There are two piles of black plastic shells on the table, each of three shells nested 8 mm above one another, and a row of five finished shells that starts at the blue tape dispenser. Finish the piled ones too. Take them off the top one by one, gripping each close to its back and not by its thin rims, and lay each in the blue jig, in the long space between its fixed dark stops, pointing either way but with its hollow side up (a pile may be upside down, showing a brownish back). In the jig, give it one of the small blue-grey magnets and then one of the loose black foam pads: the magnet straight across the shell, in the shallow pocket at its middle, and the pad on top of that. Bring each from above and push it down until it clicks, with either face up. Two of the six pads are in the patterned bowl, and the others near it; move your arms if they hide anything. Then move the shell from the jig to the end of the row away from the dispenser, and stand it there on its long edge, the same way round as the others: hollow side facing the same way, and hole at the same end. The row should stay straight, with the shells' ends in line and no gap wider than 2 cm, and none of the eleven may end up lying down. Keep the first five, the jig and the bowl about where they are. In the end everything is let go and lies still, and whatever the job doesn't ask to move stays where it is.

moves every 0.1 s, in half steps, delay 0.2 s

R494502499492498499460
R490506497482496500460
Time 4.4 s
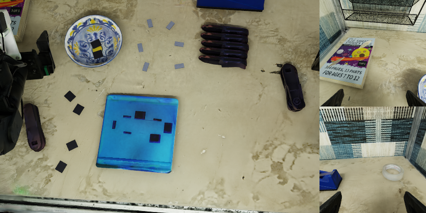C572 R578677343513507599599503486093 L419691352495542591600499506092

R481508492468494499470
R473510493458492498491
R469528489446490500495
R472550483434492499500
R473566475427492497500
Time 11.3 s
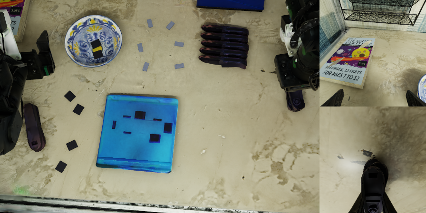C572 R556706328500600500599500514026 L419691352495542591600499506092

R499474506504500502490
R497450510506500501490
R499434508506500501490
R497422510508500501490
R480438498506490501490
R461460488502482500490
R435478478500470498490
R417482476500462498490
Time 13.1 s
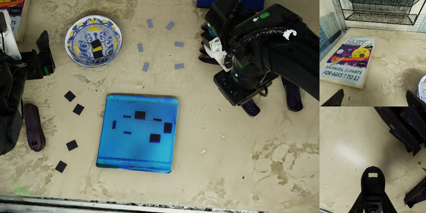C572 R526698320500600499582500557026 L419691352495542591600499506092

R432490487502466496490
R430488483500464496490
R438488488502468496490
R432488483502464496490
R432490481499464494490
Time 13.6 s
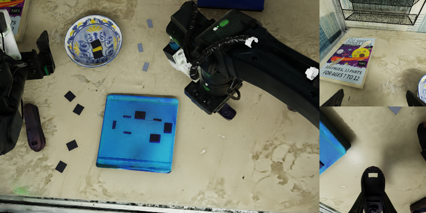C572 R512698317501600499568500573026 L419691352495542591600499506092

R442490484499468494490
R436490482502466496490
R435490478499462494490
R442488484502468496490
R434490481502464496490
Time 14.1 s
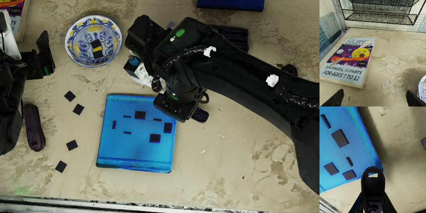C572 R498697314502600499550500586026 L419691352495542591600499506092

R437492476499464494490
R442492482499466494490
R448494481499468494490
R462494482499472492490
R466492483499476492490
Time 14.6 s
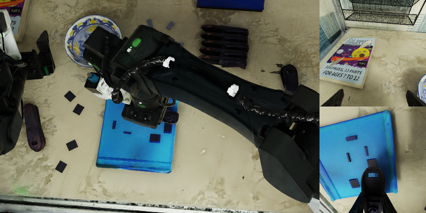C572 R483697311502600499528500596026 L419691352495542591600499506092

R472494485499478494490
R478494484499482494490
R484496486499486494490
R491502491501490494490
R499508492501494494490
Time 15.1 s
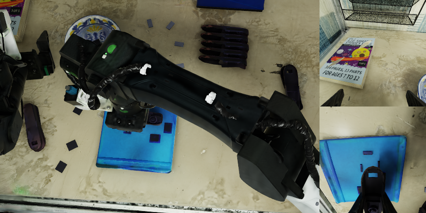C572 R476696309503600499517500598026 L419691352495542591600499506092

R503514494501496494490
R504518496499496494490
R504520496499496494490
R500516496
R500512496
